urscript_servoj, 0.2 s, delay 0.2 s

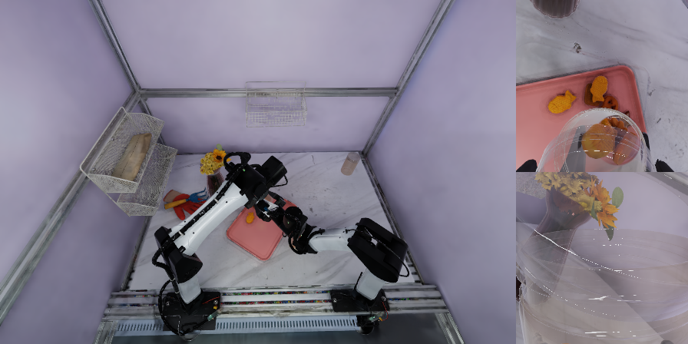R joints 51 100 42 57 13 -31, 332 51 192, 79 62 0, 53 -67 51, 63. L joints -48 101 114 -84 -28 -90, 307 83 272, 55 10 -83, 63 -71 32, 66. Camera -118 67 899, 63 -1 -78, -2 -100 0
servoj([0.8871, 1.7434, 0.7395, 1.0025, 0.2224, -0.5349]) # right
rq_move(84) # right
servoj([-0.8375, 1.7673, 1.9964, -1.4665, -0.4916, -1.5648]) # left
rq_move(75) # left

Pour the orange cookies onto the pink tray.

servoj([0.8859, 1.7419, 0.7332, 0.9945, 0.2276, -0.5288]) # right
rq_move(116) # right
servoj([-0.8198, 1.7840, 1.9943, -1.4898, -0.5213, -1.5727]) # left
rq_move(119) # left
